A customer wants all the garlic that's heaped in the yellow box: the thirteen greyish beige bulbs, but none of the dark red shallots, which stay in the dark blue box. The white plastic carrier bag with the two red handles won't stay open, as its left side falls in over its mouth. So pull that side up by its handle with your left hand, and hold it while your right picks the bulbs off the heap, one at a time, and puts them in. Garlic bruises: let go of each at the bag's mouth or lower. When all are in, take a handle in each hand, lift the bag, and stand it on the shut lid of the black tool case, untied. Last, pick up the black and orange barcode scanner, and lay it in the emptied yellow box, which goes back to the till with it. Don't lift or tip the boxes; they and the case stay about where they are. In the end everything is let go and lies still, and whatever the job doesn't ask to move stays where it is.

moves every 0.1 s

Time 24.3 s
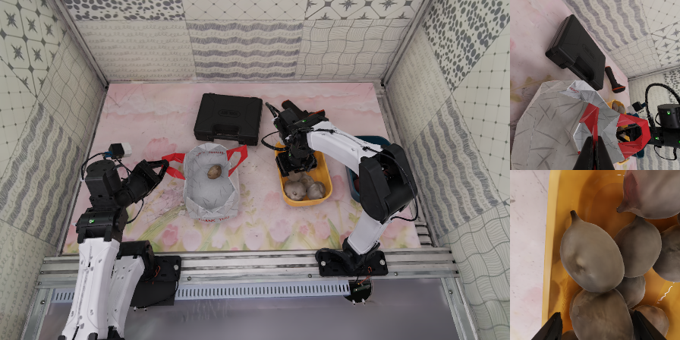C561 R529716371499600509594498533061 L437679357546537581556417506004

R503517499497500497500
R504517498497501497500
R504516498497501497495
R503515498498500497495
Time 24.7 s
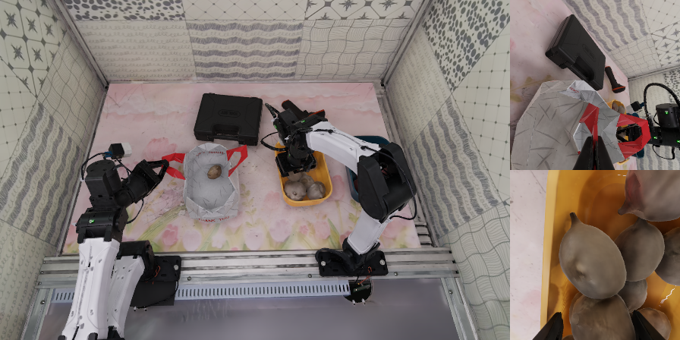C561 R529717371499600508594498533060 L437679357546537581556417506004

R503513498498500497491
R503508498499500498491
R502503500500500499491
R500501500500500500491
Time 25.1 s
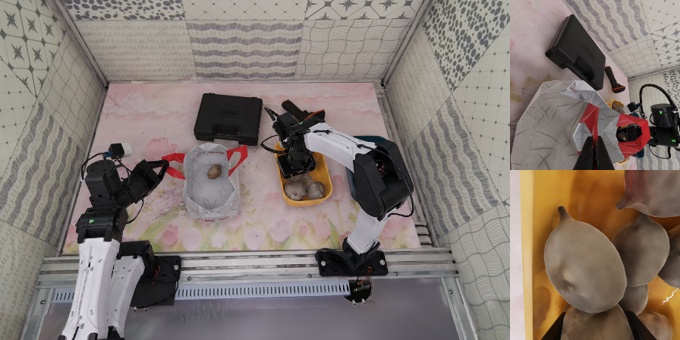C561 R530720371502600507594496533050 L437679357546537581556417506004

R499501500500500500495
R499501500500500500495
R499490499500500500495
R500479498500500500506
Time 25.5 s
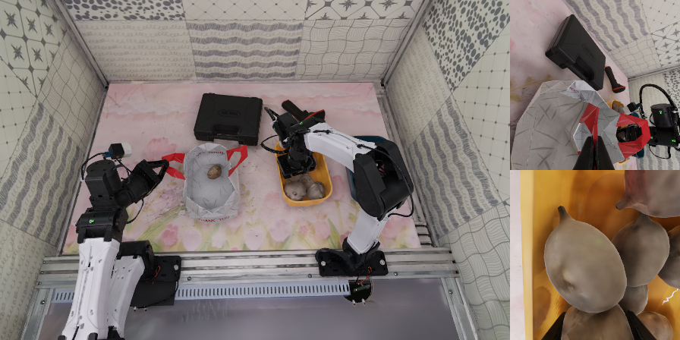C561 R530720371502600507594496533049 L437679357546537581556417506004

R499459497501503502500
R499440496502505503500
R499426495505507505500
R500419490505508506500
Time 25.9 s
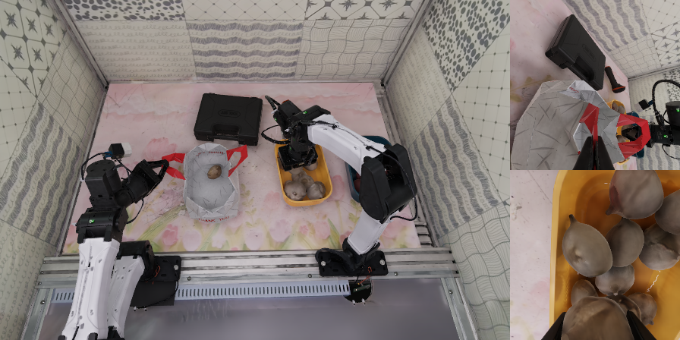C561 R529706372501600509596497529049 L437679357546537581556417506004

R503421484504508506500
R505425479503508505500
R506435477502507504500
R505442477502507505500
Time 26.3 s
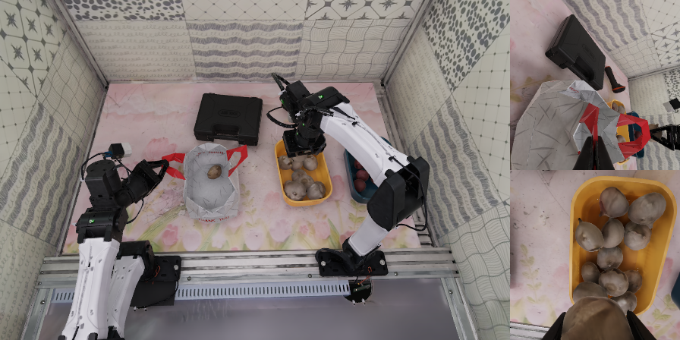C561 R530686371497599515598500521049 L437679357546537581556417506004

R505460481501505504500
R504474484500504503500
R502484488
R500486491
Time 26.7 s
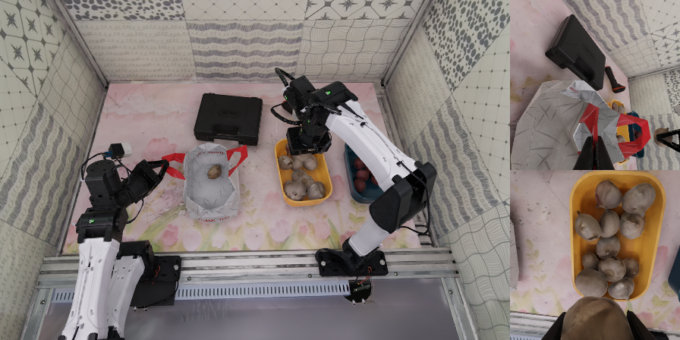C561 R531682368497599514599501517049 L437679357546537581556417506004

R499486494502500502500
R498486495503500503500
R498487496503499503500
R499490497502500502500
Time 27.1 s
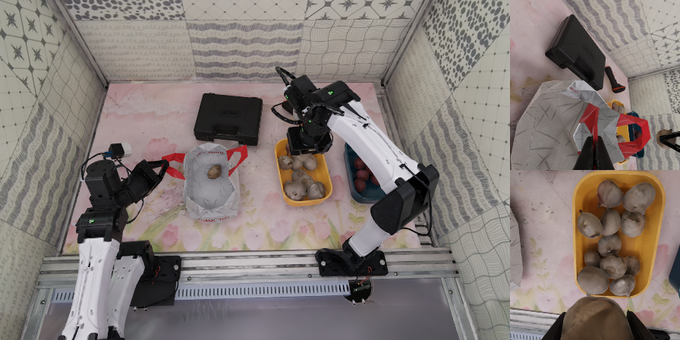C561 R531679367495599515598502517050 L437679357546537581556417506004

R500494499
hold
hold
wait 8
R485500496503501500500
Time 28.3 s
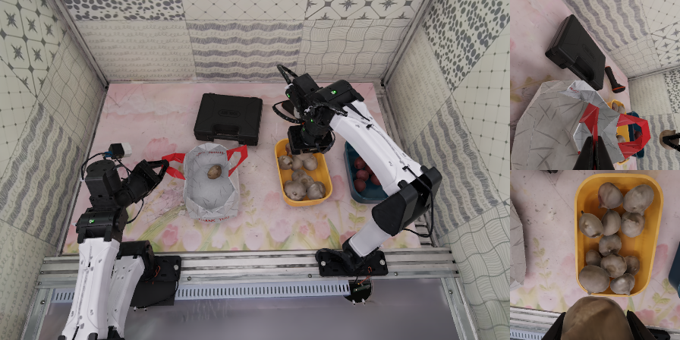C561 R530677366494599516599503517050 L437679357546537581556417506004

R471499492506503501500
R449496485508504501500
R438494485510507501500
R432492487511510501500
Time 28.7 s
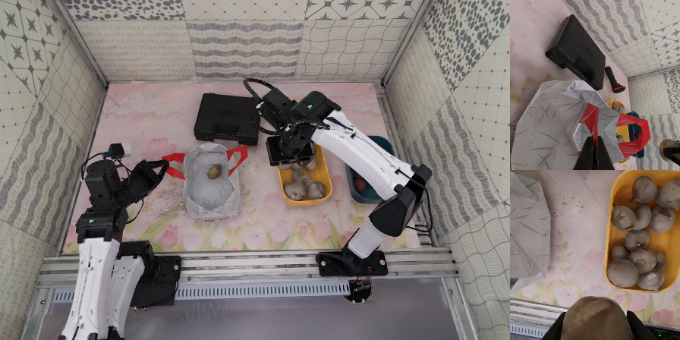C561 R513676357492598520598503521050 L437679357546537581556417506004

R429492491512513502500
R431492492512514502500
R432491492513515501500
R434493491514515503500
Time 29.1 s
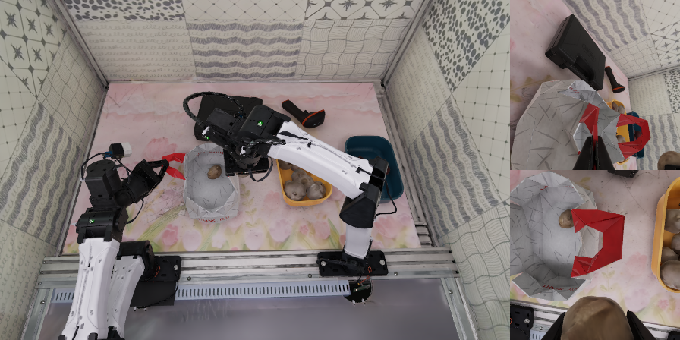C561 R486674351488595530598507516050 L437679357546537581556417506004

R436497491515514505500
R446518497511512501500
R452535506507510498500
R470556519504508495500
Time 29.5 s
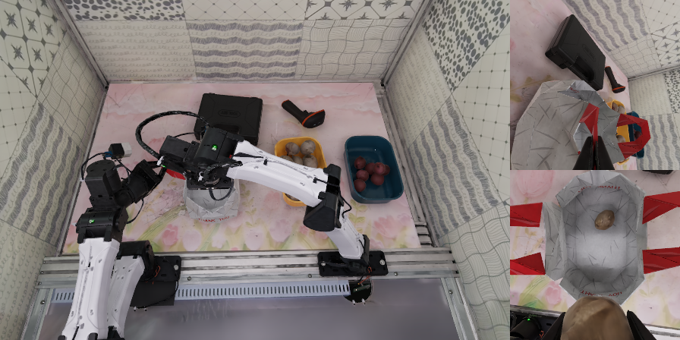C561 R466681345488592536599509510050 L437679357546537581556417506004

R483569526503506494500
R494561526504505496500
R493548528505504501500
R490532525506502503500
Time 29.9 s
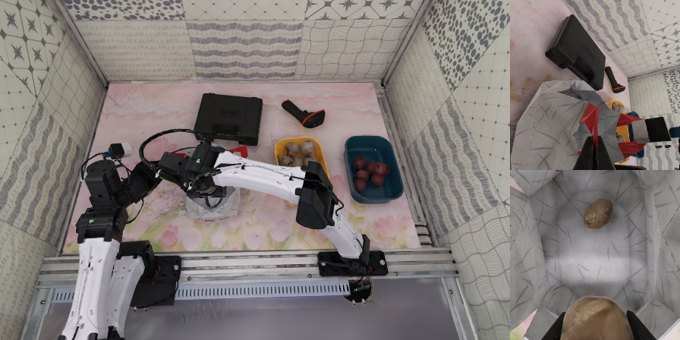C561 R465701349496594535600501506050 L437679357546537581556417506004

R491522521506501504500
R493512516506500503500
R497509513505500501500
R499503512505501500514
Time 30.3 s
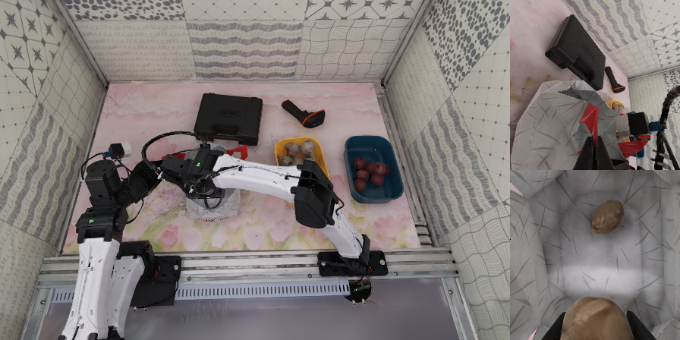C561 R463706351493593536600505506052 L437679357546537581556417506004

R501501512505501499512
R503501511504501499508
R504501510504501498500
R504501510504501498500
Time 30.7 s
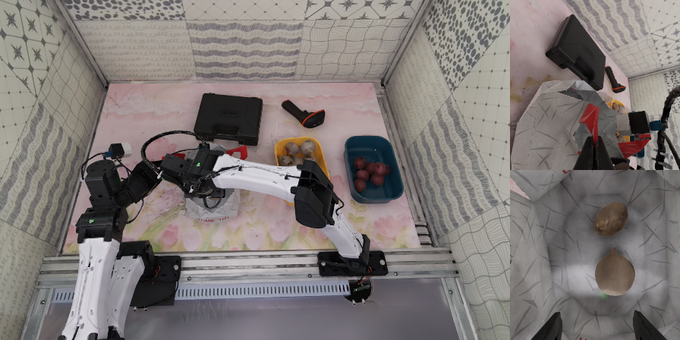C561 R462705351492593536600506506061 L437679357546537581556417506004

R505502510504501497500
R506487505503501498500
R506473498502500498500
R505449489
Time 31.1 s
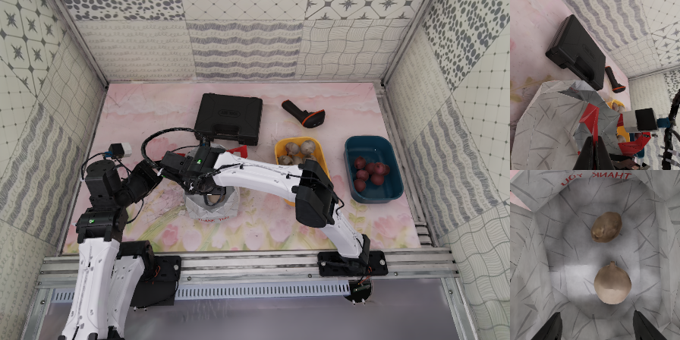C561 R463701353493592539600506506061 L437679357546537581556417506004

R506431483
R520429481501500500500
R537439480501500499500
R563465491498498491500
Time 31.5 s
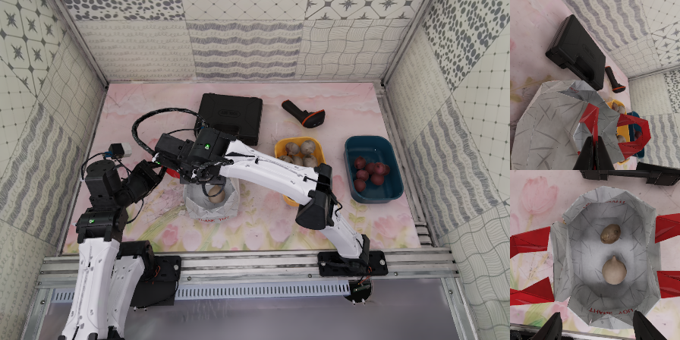C561 R465679350487590542599511507061 L437679357546537581556417506004

R577471504497495489500
R583481516498480488500
R582491523498465488500
R571507524497452489505
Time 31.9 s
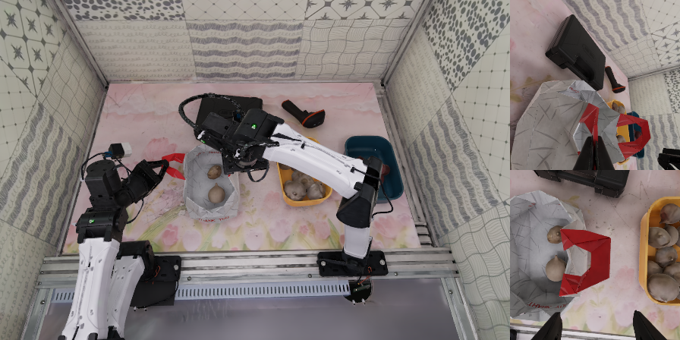C561 R495675357497592538598495521062 L437679357546537581556417506004

R555516525497444491505
R539529528497440492505
R531538530497437492500
R524545531497436493500
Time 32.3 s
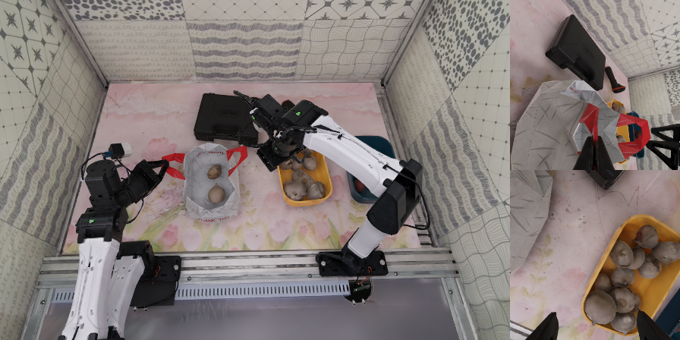C561 R516687368495596528576485564068 L437679357546537581556417506004

R522546533498435494500
R515538528499435495500
R509532524499434495500
R501526516498435494500
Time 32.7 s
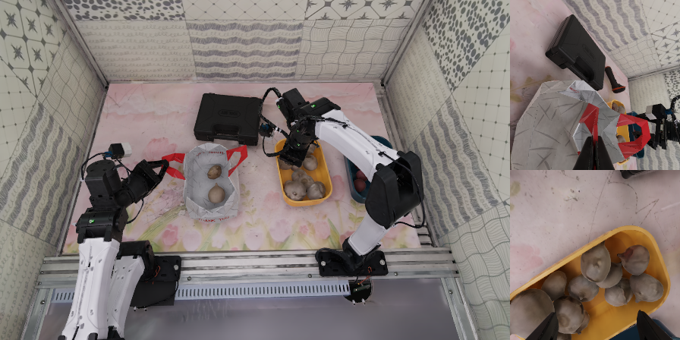C561 R527699378493598521529482594068 L437679357546537581556417506004

R497521509496436493500
R493512501496453496500
R490503499497470500500
R489496497498484504500
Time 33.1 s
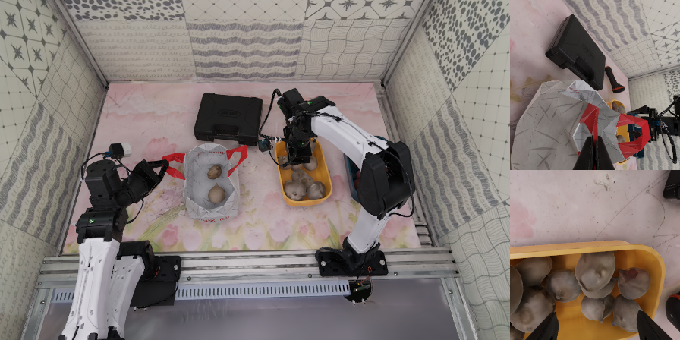C561 R527705380493599515486484598068 L437679357546537581556417506004

R490495496498491505500
R490496495497495505500
R491497495497497505500
R492497496497498504500
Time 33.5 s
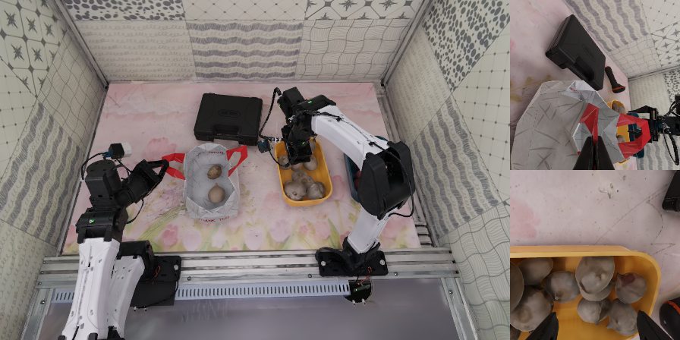C561 R526704380491599514481484597068 L437679357546537581556417506004

R495499496498499503500
R497500497
R499501498
hold
